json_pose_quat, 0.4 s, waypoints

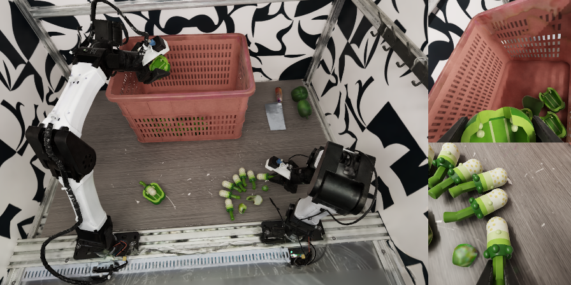R 192 -280 27, 32 63 -70, 91 -40 6, 11. L 483 88 345, 50 -70 -51, -85 -27 -46, 66. Camera -186 -45 841, 57 -3 -82, -7 -100 -2
{"right": {"position": [0.192, -0.280, 0.027], "rotation": [0.189, -0.766, -0.514, -0.336], "gripper": 0.011}, "left": {"position": [0.483, 0.088, 0.345], "rotation": [0.096, 0.629, -0.598, 0.487], "gripper": 0.066}}

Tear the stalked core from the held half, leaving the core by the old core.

{"right": {"position": [0.184, -0.278, 0.016], "rotation": [0.210, -0.774, -0.505, -0.318], "gripper": 0.026}, "left": {"position": [0.484, 0.088, 0.340], "rotation": [0.098, 0.633, -0.598, 0.482], "gripper": 0.093}}
